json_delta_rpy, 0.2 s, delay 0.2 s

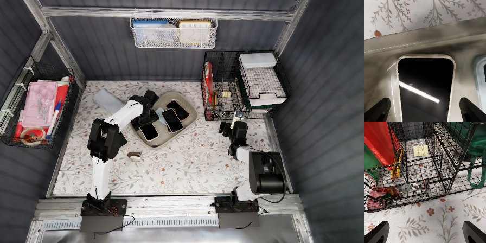R 393 -326 78, 86 -11 -50, -16 -98 -7, 89. L 421 142 40, 14 10 -98, 52 -86 -1, 88. Camera -117 -31 992, 50 -3 -87, -3 -100 2

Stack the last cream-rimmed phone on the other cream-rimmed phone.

{"left": {"position": {"x": 0.1, "y": -0.4, "z": -5.3}, "grip": 1.00}}
